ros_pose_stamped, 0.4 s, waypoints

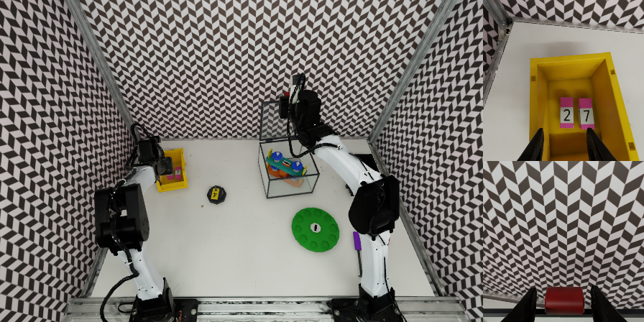R 616 -101 352, 98 14 -12, 14 -99 1, 50. L 500 385 109, 68 9 -72, 13 -99 0, 42. Camera -117 62 886, 63 1 -77, 0 -100 -1
right_pose: {position: {x: 0.6165, y: -0.1008, z: 0.3519}, orientation: {x: -0.745, y: -0.057, z: -0.663, w: 0.044}}
right_gripper: {position: 0.0498}
left_pose: {position: {x: 0.5002, y: 0.3851, z: 0.1092}, orientation: {x: -0.927, y: -0.060, z: -0.370, w: 0.025}}
left_gripper: {position: 0.0421}

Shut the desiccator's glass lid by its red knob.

right_pose: {position: {x: 0.6165, y: -0.1009, z: 0.3528}, orientation: {x: -0.743, y: -0.053, z: -0.666, w: 0.040}}
right_gripper: {position: 0.0242}
left_pose: {position: {x: 0.5001, y: 0.3852, z: 0.1092}, orientation: {x: -0.927, y: -0.060, z: -0.370, w: 0.025}}
left_gripper: {position: 0.0419}
